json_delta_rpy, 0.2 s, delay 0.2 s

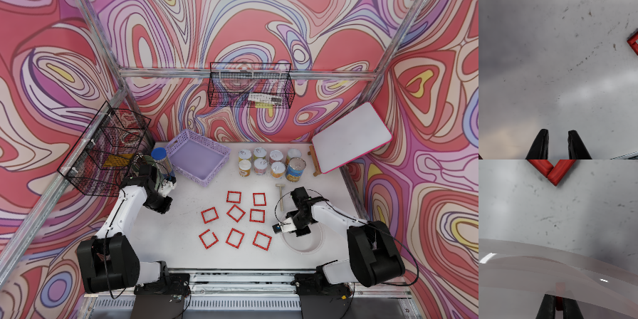R 206 -217 21, -1 18 -98, 96 28 5, 6. L 261 325 122, 15 -6 -99, -36 -93 0, 19. Camera -101 17 896, 63 0 -78, 0 -100 1

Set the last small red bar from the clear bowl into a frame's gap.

{"right": {"position": {"x": 0.7, "y": 25.8, "z": 35.8}, "rotation": {"roll": -0.1, "pitch": 0.2, "yaw": -7.3}, "grip": 0.00}}
